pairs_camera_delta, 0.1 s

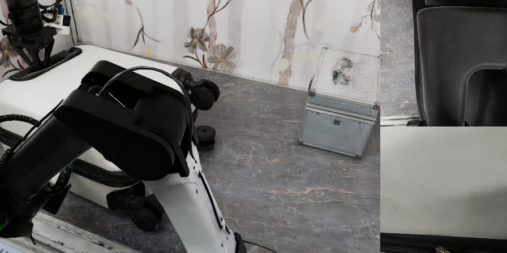R -258 78 736, 10 -32 94, 86 50 8, 17. L -353 -144 878, 0 80 60, 89 28 -36, 28. Camera 642, 0 -79 -62

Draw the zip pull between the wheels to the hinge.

R: position x=+4 y=+3 z=+5 rotation rx=-1.4 ry=+0.0 rz=-0.6 grip=-3 | L: position x=+4 y=+5 z=+5 rotation rx=-0.4 ry=-0.8 rz=+0.4 grip=-11
